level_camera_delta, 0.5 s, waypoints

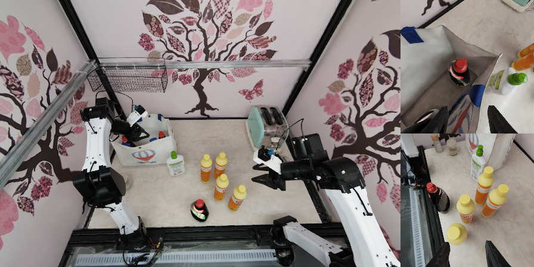R 200 533 262, -72 65 23, 31 1 95, 44. L -262 577 489, 54 75 38, 68 -12 -73, 44. Camera 856, 0 76 64, 100 0 0

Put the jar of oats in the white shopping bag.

R500500500500500500501 L456495433485461509501
